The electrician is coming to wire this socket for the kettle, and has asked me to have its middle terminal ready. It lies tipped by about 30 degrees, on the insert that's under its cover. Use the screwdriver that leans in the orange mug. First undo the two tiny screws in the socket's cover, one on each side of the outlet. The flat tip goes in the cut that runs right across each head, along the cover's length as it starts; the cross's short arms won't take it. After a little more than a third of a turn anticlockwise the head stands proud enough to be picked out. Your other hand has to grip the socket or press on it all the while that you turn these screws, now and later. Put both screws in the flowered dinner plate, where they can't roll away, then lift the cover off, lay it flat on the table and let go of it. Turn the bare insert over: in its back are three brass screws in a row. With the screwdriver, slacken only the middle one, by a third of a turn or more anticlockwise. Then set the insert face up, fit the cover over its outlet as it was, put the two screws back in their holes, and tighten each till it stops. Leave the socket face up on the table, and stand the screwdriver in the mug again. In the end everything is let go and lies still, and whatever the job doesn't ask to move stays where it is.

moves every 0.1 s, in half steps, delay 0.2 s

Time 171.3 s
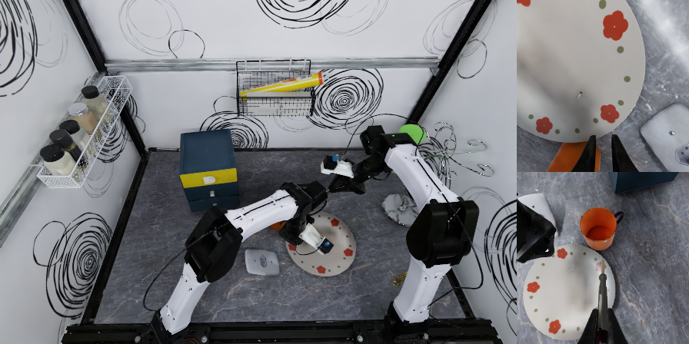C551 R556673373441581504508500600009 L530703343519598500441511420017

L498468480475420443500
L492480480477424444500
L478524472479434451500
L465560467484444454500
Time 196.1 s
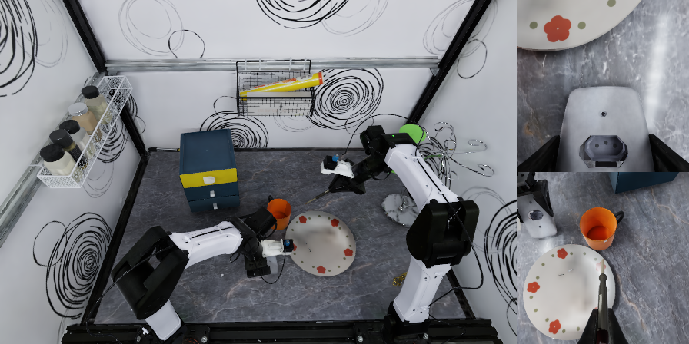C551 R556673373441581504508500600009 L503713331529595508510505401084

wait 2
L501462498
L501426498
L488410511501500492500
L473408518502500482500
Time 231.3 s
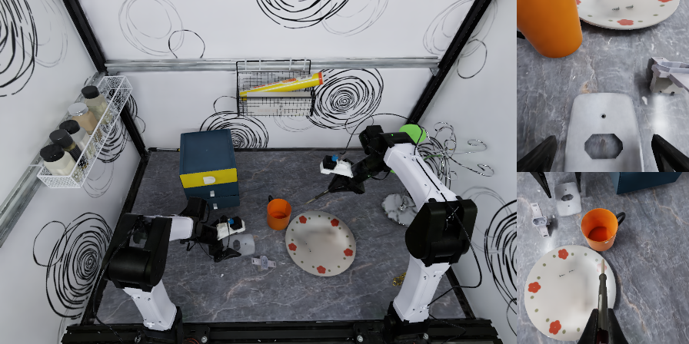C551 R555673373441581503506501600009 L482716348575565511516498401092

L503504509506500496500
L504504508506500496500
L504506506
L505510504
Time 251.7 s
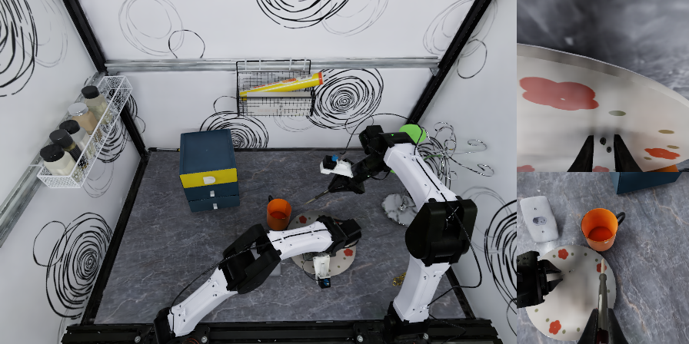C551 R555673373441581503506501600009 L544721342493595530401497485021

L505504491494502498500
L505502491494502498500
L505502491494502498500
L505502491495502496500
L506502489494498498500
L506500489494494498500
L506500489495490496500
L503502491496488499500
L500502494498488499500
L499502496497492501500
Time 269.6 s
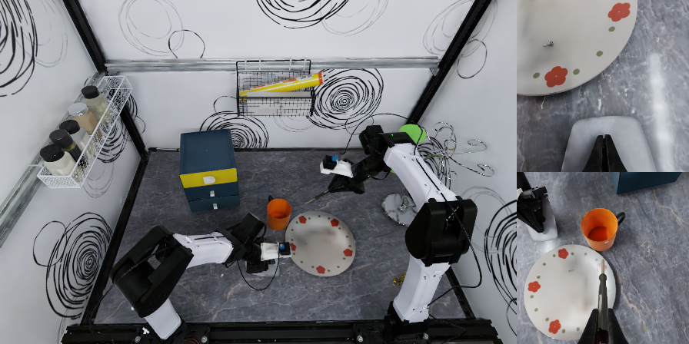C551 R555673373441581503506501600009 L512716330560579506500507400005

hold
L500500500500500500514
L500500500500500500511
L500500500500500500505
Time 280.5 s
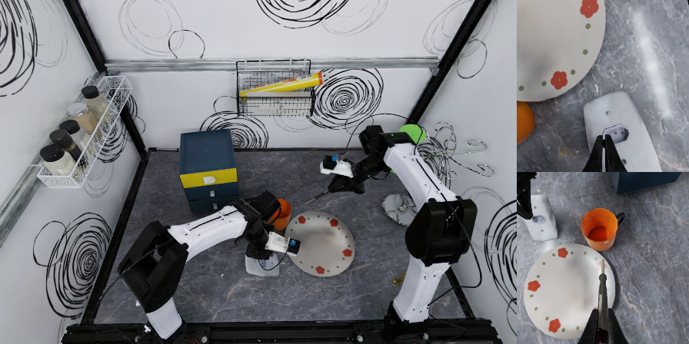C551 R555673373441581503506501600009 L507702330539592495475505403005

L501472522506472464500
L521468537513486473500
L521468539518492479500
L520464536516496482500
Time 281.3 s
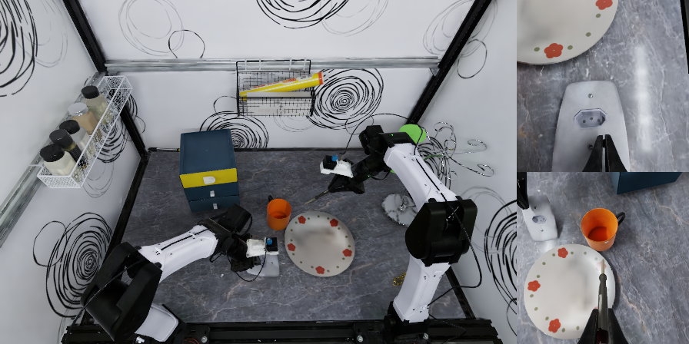C551 R555673373441581503506501600009 L500706326555584498501497400005

L516462527515498488500
L515462526514498490500
L514466522511498491500
L511476518508498494500
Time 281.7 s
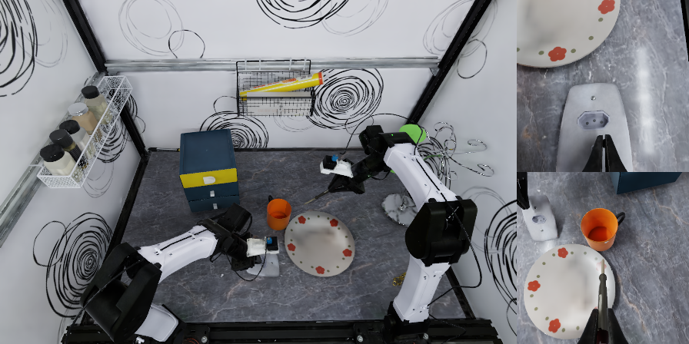C551 R555673373441581503506501600009 L500705327556583500501499400005

L506486513505498497500
L503496505
hold
hold
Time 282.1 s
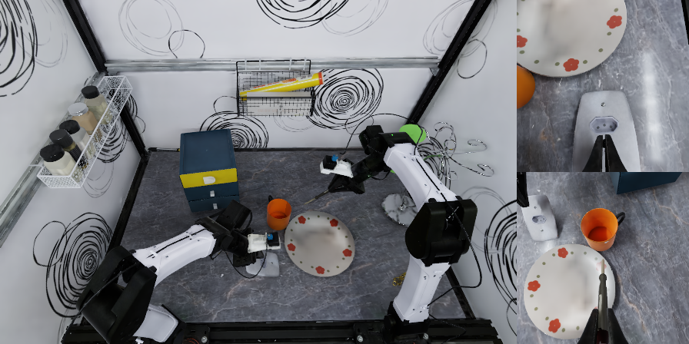C551 R555673373441581503506501600009 L502701329559581504502504400005

L494506500500500500500
L489512501499498497500
L488516498
L487522494
L487528487496500499500
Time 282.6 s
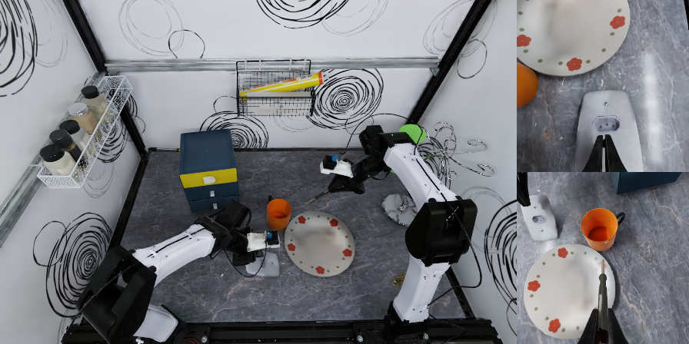C551 R555673373441581503506501600009 L502701331560580505503504400005

L490526486
L490526486495500496500
L491526489495500496500
L491522489495500496500
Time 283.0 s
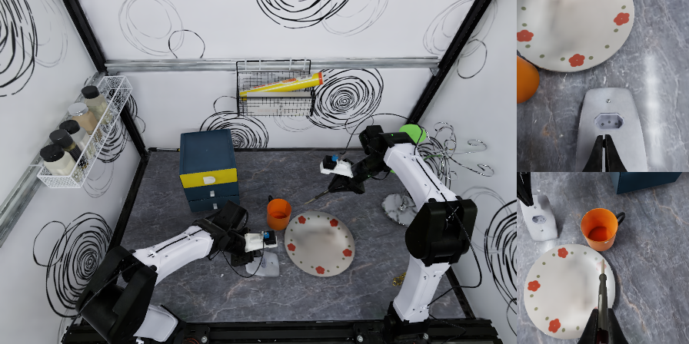C551 R555673373441581503506501600009 L500703331561579506505504400005

L494518487
L496516486
L494516485
L494518485495502503500
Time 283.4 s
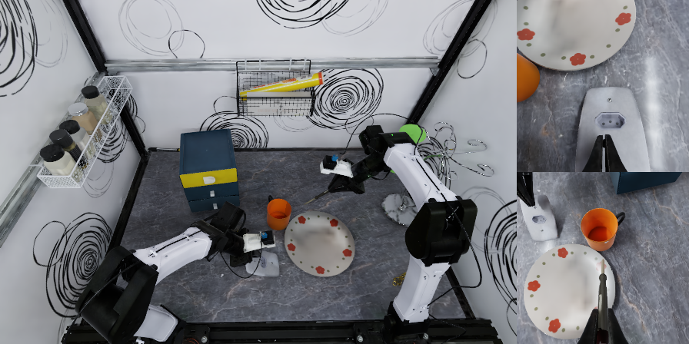C551 R555673373441581503506501600009 L500704331562578507506504400005

L492518485495502503500
L494516485
L497510491
L499504496
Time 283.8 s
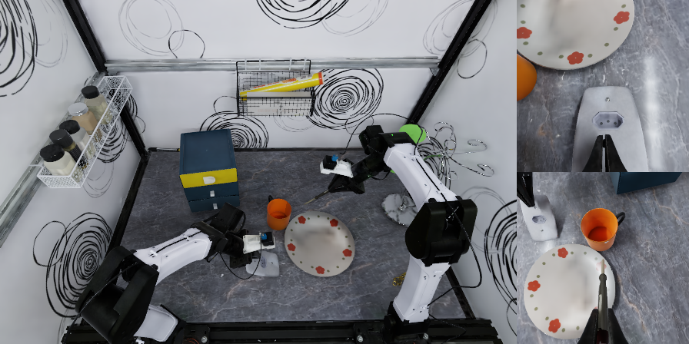C551 R555673373441581503506501600009 L499705330562578505506502400005

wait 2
L501504498
L499504497
L499506497
L497508497
L496510499
L496510499
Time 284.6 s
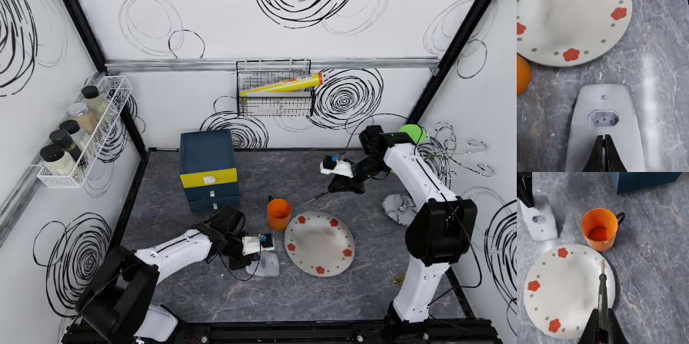C551 R555673373441581503506501600009 L499706329562579505506501400005

L496510501
L495510503
L495512503
L495512503
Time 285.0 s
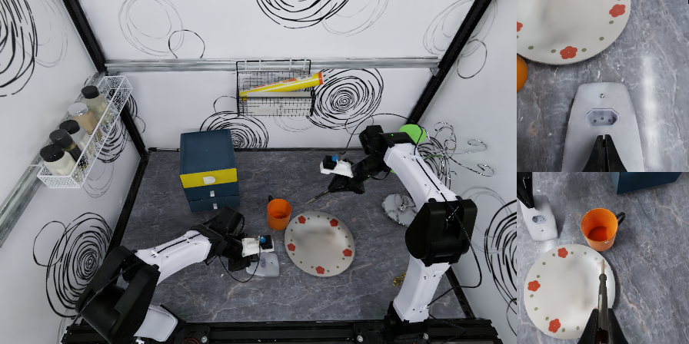C551 R555673373441581503506501600009 L498707329562578505505502400005

L496512501
L496510501
L497508501
L497506501
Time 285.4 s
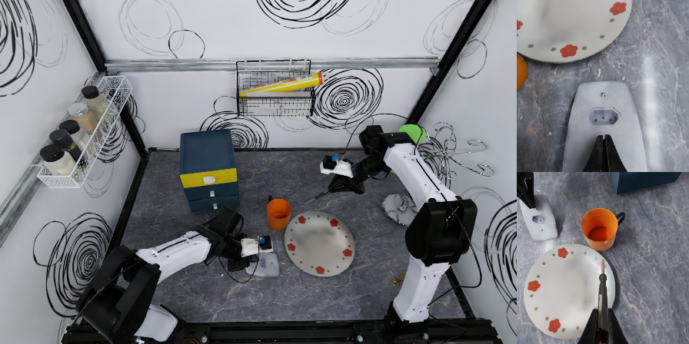C551 R555673373441581503506501600009 L498708329562578505505502400005

L497506501
L497506501
L497506501
hold
hold
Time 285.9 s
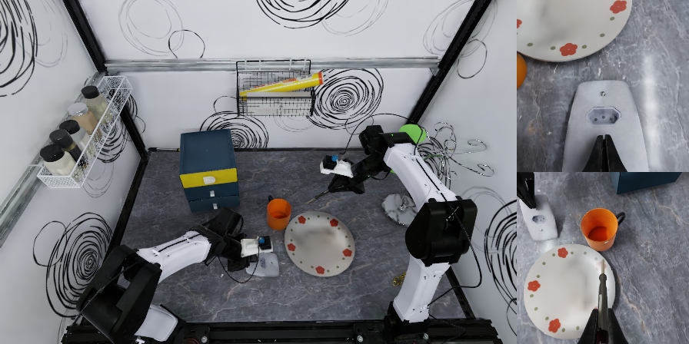C551 R555673373441581503506501600009 L498708329562578505505502400005

hold
hold
L500500500500500500514
L500500500498500499511
L500500500498500499505
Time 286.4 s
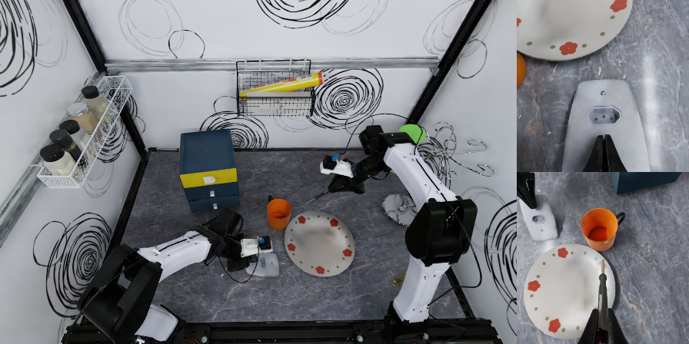C551 R555673373441581503506501600009 L498709329562578505505502400007

hold
hold
hold
hold
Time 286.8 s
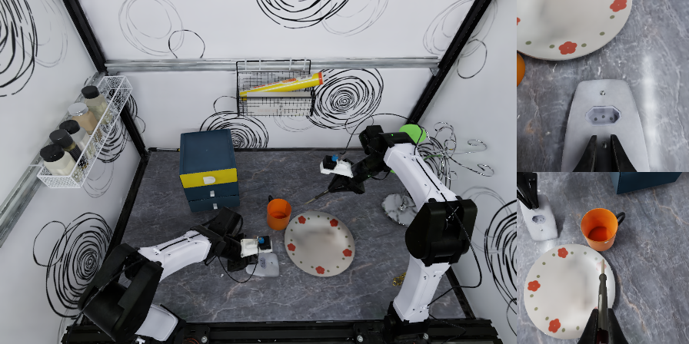C551 R555673373441581503506501600009 L498709329562578504505501400015

L502494501
L504490501
L502488501500500500519
L500484500500498500519
L497482501499496497535
L495480503499496497525
L492478504499494496537
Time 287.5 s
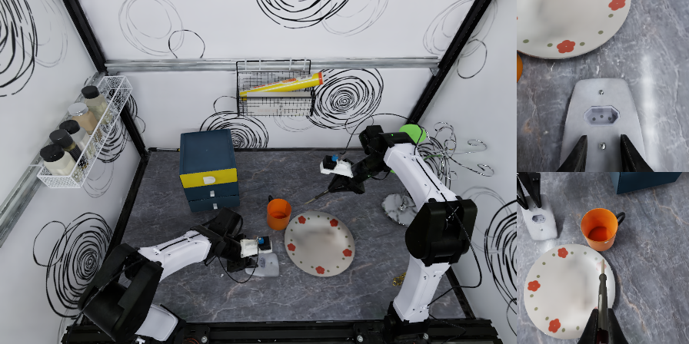C551 R555673373441581503506501600009 L497709328562579503505500400039

L492478504499494496525
L495478503499496496523
L496482501499496496511
L498492499501498485506
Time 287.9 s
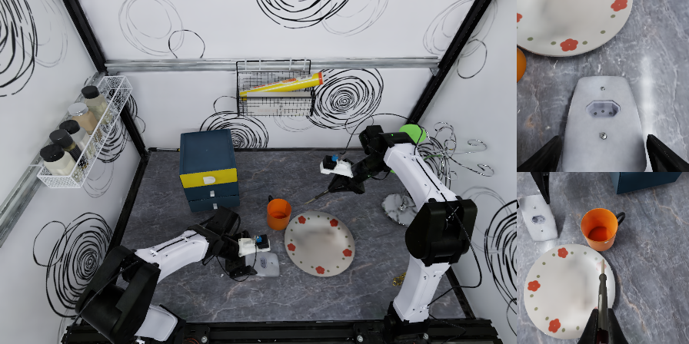C551 R555673373441581503506501600009 L496708329562578504507499400087

L498500499502498475500
L501506498504498470500
L506498502506500475500
L512492508510502472500
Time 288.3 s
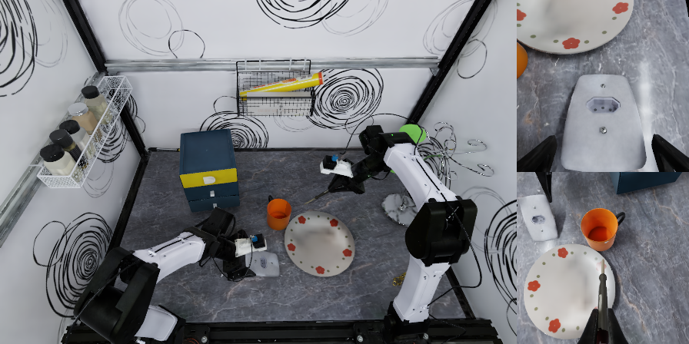C551 R555673373441581503506501600009 L494709328567575504510496401092

L513492511510502470500
L508502507508502469500
L509504503506504470500
L511496506508504477500
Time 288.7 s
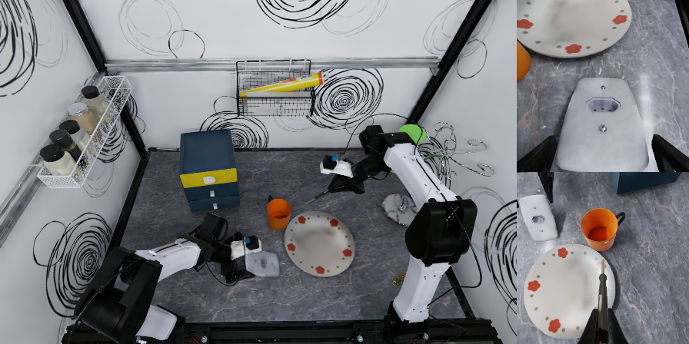C551 R555673373441581503506501600009 L494711328576565505510496401092

L512488508510504484500
L510486508508502490500
L507490504506502494500
L504494501
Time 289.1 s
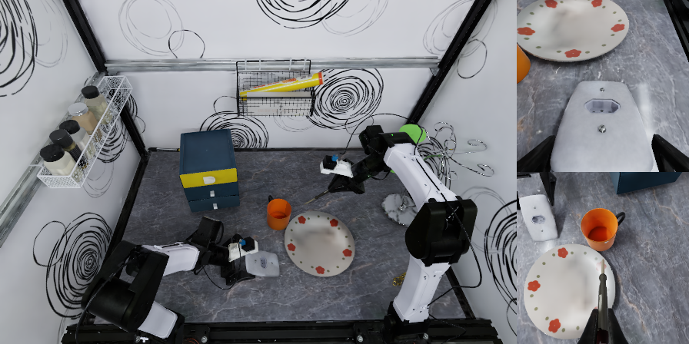C551 R555673373441581503506501600009 L495711329581558506509497400092

L503496499
hold
hold
hold
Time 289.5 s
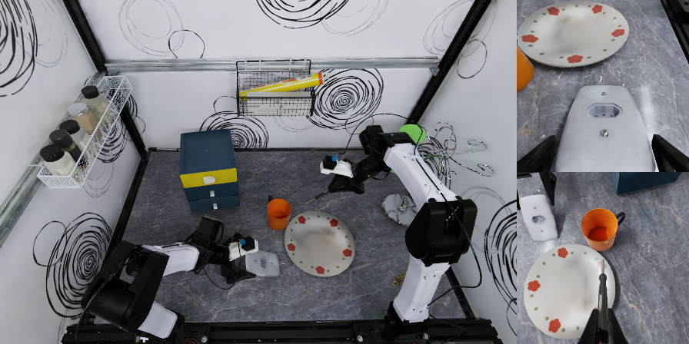C551 R555673373441581503506501600009 L495711329582557506509498400092

hold
L500498500500500500494
L500500500500500500494
L500500500500500500488
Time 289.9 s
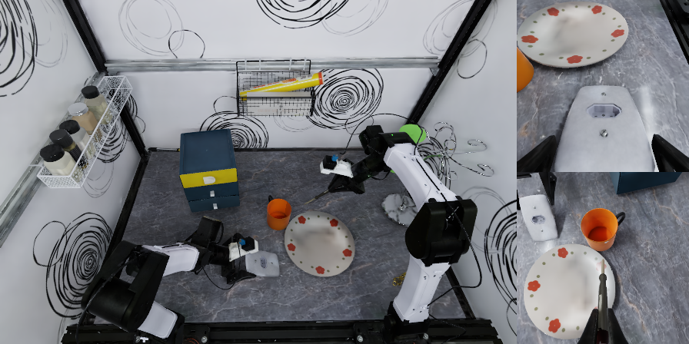C551 R555673373441581503506501600009 L495711329582556506509498400091

L500498500500500500488
L500498500500500500488
L500500500500500500488
L500500500500500500494
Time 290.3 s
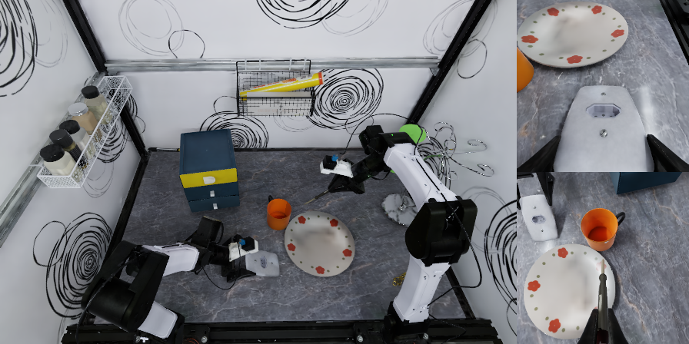C551 R555673373441581503506501600009 L495711329582556506509498400081

L500500500500500500494
L500500500500500500494
L500500500500500500504
hold
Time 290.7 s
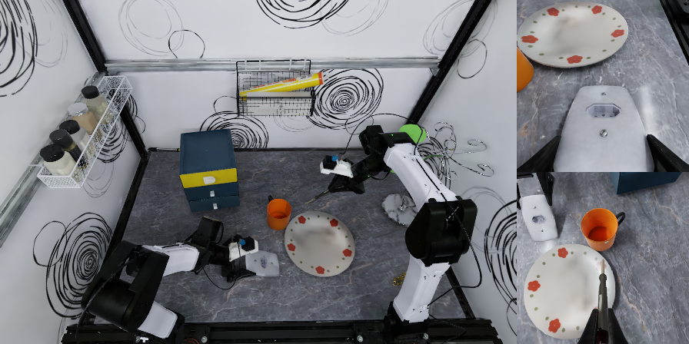C551 R555673373441581503506501600009 L495711329582556506509498400081

hold
R486506478507492498491
R470510458512482496491
R449516426520466492491
R430508413533454490491
R426508408540448488491
R429514411542448487491
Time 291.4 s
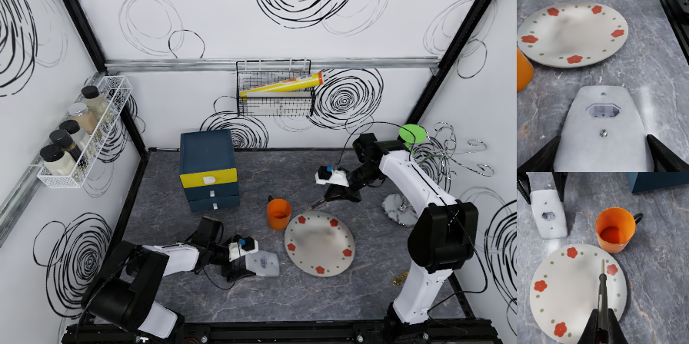C551 R548678362443582497493499600009 L495711329582556506509498400081

R430524420540448488491
R429532423540450488491
R428536425540452488491
R428536425539452490491
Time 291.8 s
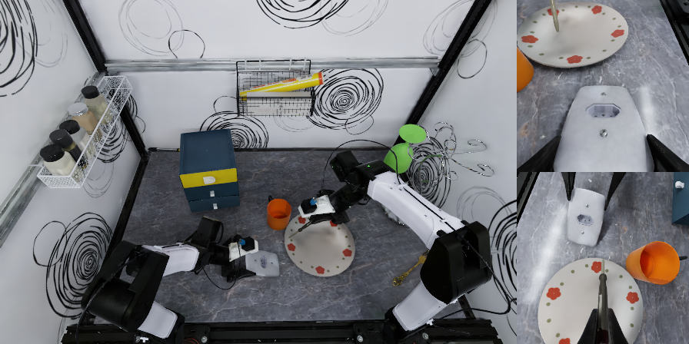C551 R537681346448585494468487594009 L495711329582556506509498400081

R442524447534464492491
R455516470531474496491
R478506497524488498491
R492500510517496499491
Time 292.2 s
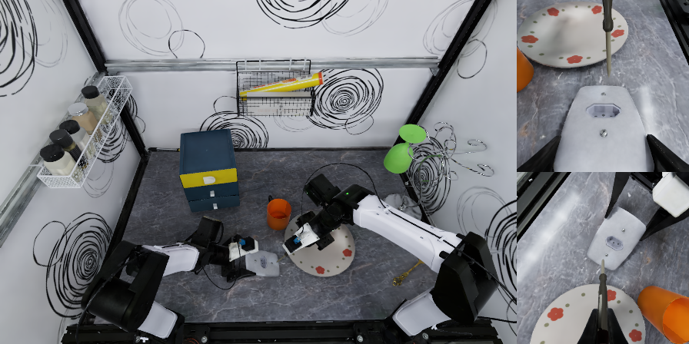C551 R525687330455589492442478579009 L495711329582556506509498400081

R498494512513498500491
R499494508510498501491
R499494508510498501491
R500494506510498501491
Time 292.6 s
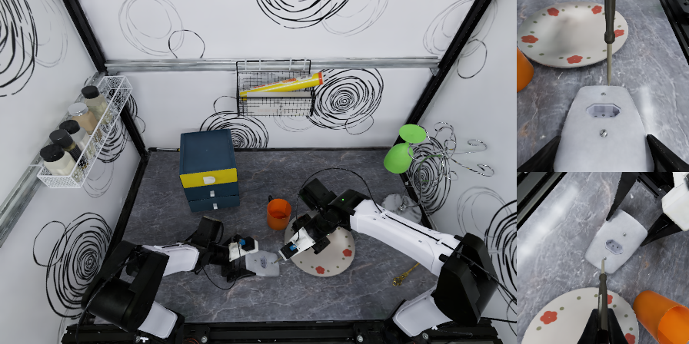C551 R524688330455589495441475577009 L495711329582556506509498400081

R501494504508500501491
hold
hold
hold
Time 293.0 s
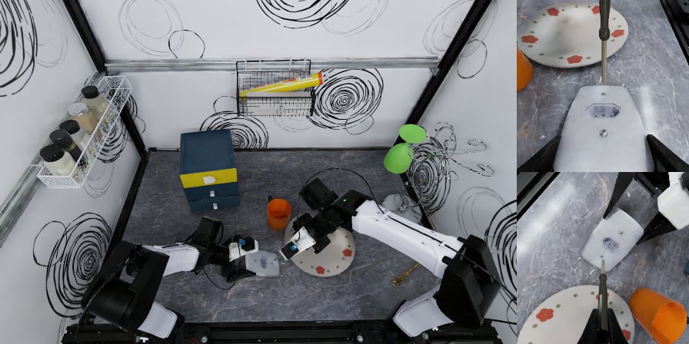C551 R524687331455589498441472576009 L495711329582556506509498400081

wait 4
R501504498498502499491
R501508498496506501491
R501510498494508500491
R498510499494510500491
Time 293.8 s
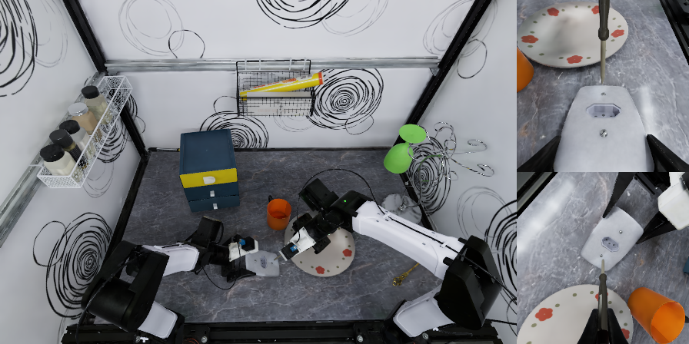C551 R524688331455589499441472575009 L495711329582556506509498400081

R494508500496510501491
R494510500496508501491
R494510500496506501491
R493510502
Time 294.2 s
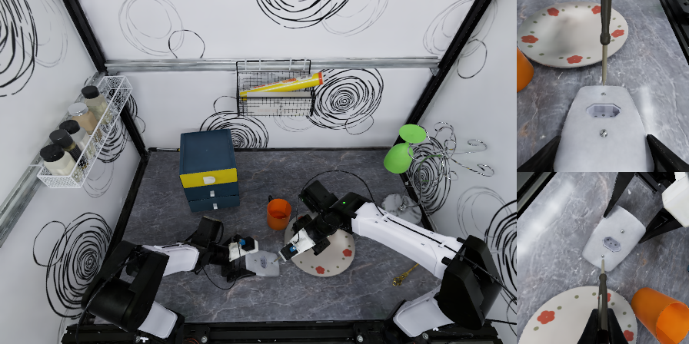C551 R524689331455589498443473577009 L495711329582556506509498400081

R495510503
R496510501
R497508501
R497508501
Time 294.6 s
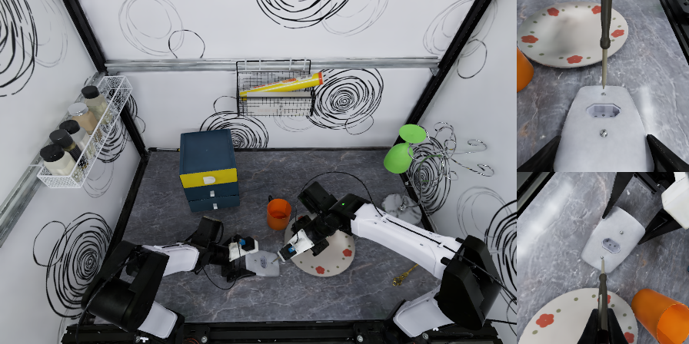C551 R524689331455589499443472578009 L495711329582556506509498400081

R497508501
R497508501
R497508501
R498508499
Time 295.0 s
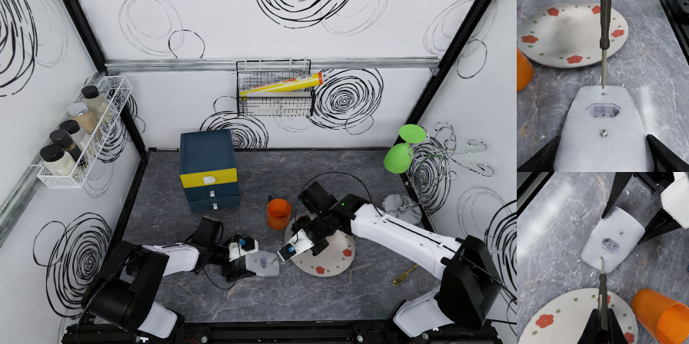C551 R523689331455589499444472578009 L495711329582556506509498400081

R500504500
hold
hold
hold
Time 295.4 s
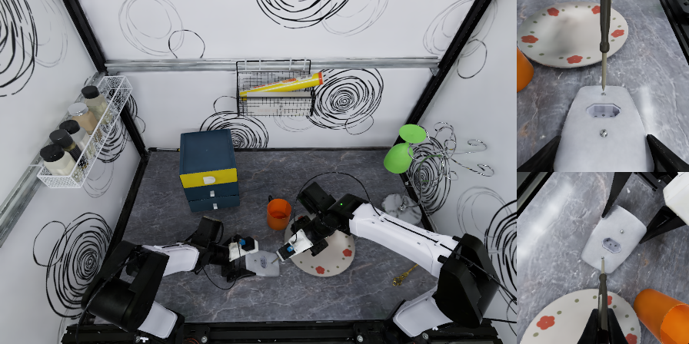C551 R523691331455589498445474579009 L495711329582556506509498400081

R498502499
R496504499
R496506499
R496506499
R496506499
R497508497
R497508497
R499508497
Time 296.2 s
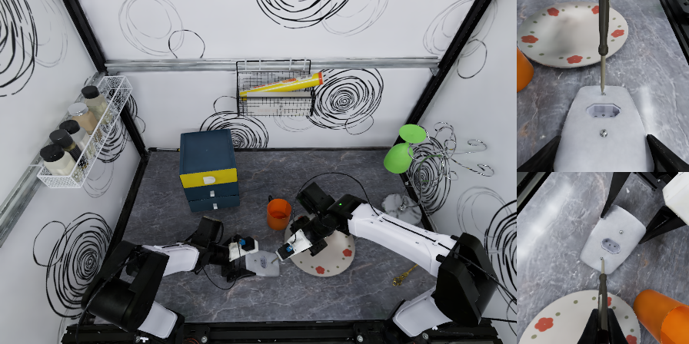C551 R523691331455589498445474579009 L495711329582556506509498400081

R499506497
R499506497
R499506497
R501504498
R501504498
R501504498
R501504498
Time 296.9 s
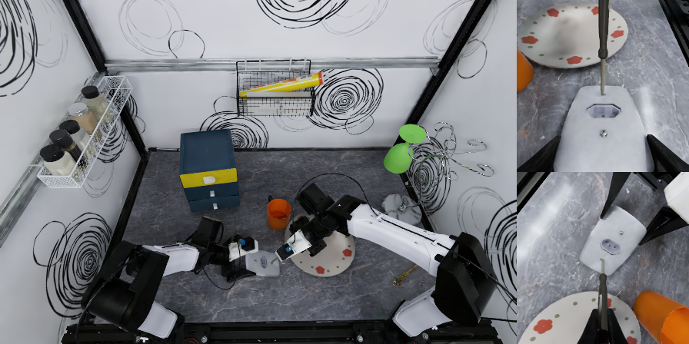C551 R522692331455589498445474579009 L496711329583556506508498400081

R501504498
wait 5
R503496499
R506492500
R511486497
R515482499
R518480498
R518476498
R515478499
R513478498
R505478504
R503480505
R503482505
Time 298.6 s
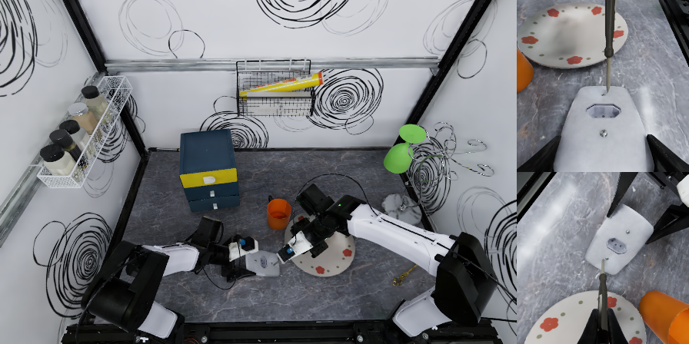C551 R524692330457590496444476580009 L496711329583556506508498400081

R500482506
R500482506505500504491
R499480508505500504491
R501480509505500504491
R501480509505500504491
R501480509505500504491
R500480506505500504491
R500482506505500504491
R500482506505500504491
R500482506
R499488504
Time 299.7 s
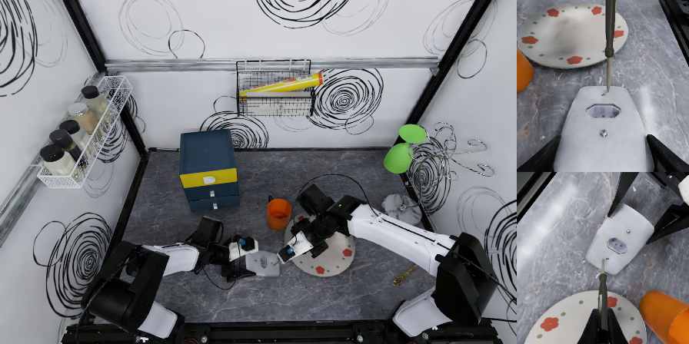C551 R524692330456590496444476579009 L496711329583556506508498400081

R497492503
R499498502
hold
hold
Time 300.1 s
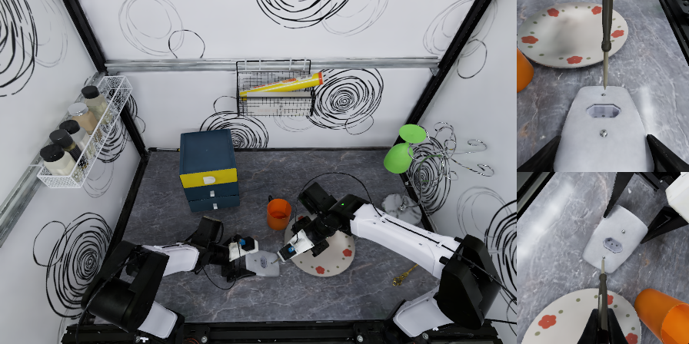C551 R524690330455589498444474579009 L495711329583556506508498400081

hold
R500504500
R499504502
R497506501
R495508503
R495510503500498500491
R493512502
R493514502
R493516502
R494516500
R494518498
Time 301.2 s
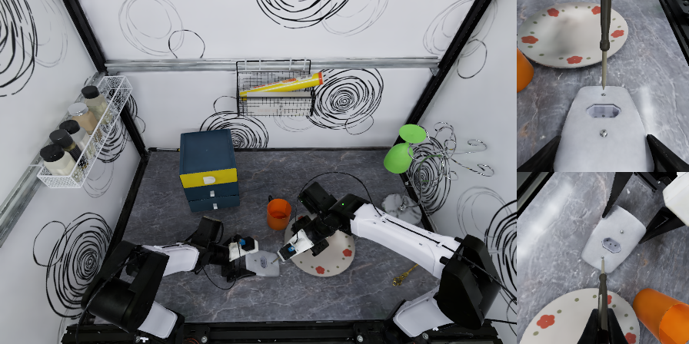C551 R524690331455589499444473579009 L495711329582556506508498400081

R494520498
R494520498
R497520497
R497520497
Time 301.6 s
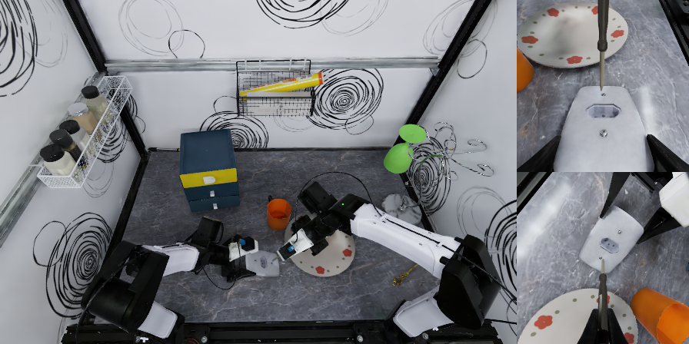C551 R523690331454589499445472578009 L495711329582556506508498400081

R497520497
R499518497
R499514496
R502508494
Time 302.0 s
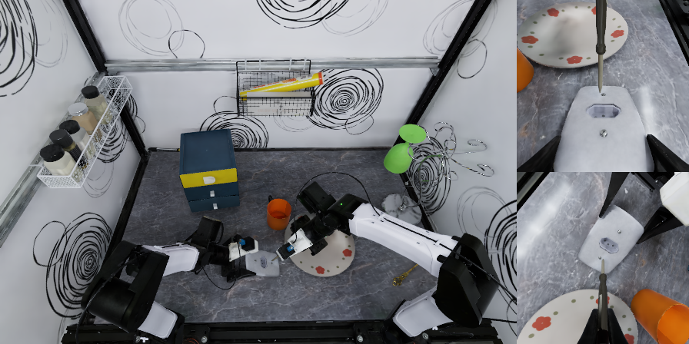C551 R523691332455589499444473578009 L495711329582556506508498400081

R502504494
R501502496
R501502496
R501502496
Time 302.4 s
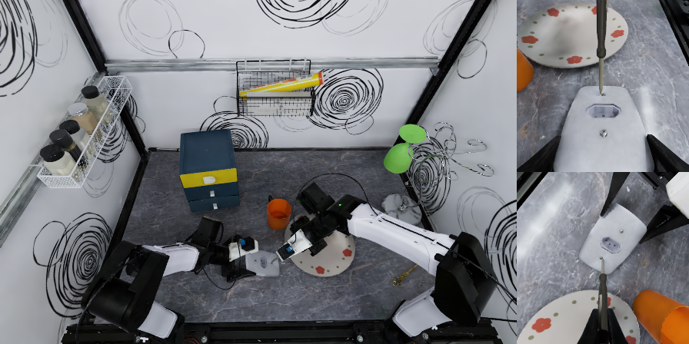C551 R523692331455589499444473578009 L495711329583556506508499400081

R501502496
R501502496
R501502496
R501502496
R501502496
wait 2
R503494497
R505488497
R508484496
R509480497
R508480496
R506482496
R501482503
R496482507505500504491
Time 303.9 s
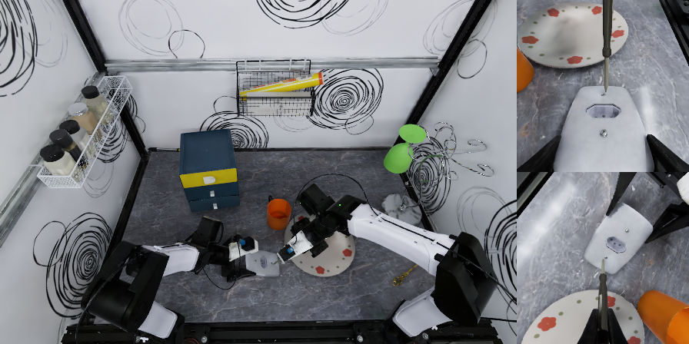C551 R524693330457590496444476579009 L495711329582556506508499400081

R496484507507500504491
R495486509507500504491
R495486509507502504491
R494486511507502504491
